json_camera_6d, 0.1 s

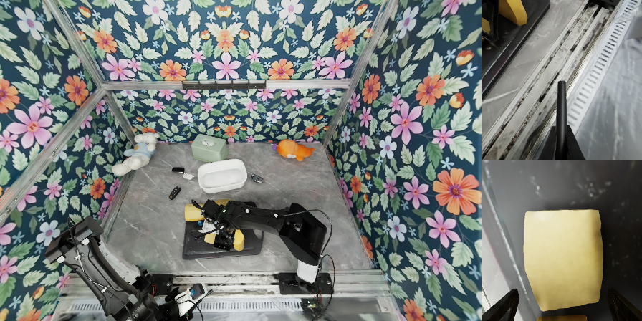R -72 319 825, -17 62 77, 15 -75 64, 88. L -143 463 653, 58 21 78, 51 66 -55, 9. Camera 889, -1 -63 -78
{"right": {"position": [-0.072, 0.319, 0.825], "rotation": [-0.975, -0.220, -0.036, 0.146, -0.752, 0.643], "gripper": 0.088}, "left": {"position": [-0.143, 0.463, 0.653], "rotation": [0.634, -0.720, -0.282, 0.506, 0.662, -0.553], "gripper": 0.009}}

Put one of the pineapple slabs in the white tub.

{"right": {"position": [-0.099, 0.317, 0.832], "rotation": [-0.954, -0.269, -0.133, 0.129, -0.768, 0.627], "gripper": 0.088}, "left": {"position": [-0.143, 0.463, 0.652], "rotation": [0.633, -0.721, -0.282, 0.507, 0.661, -0.553], "gripper": 0.001}}
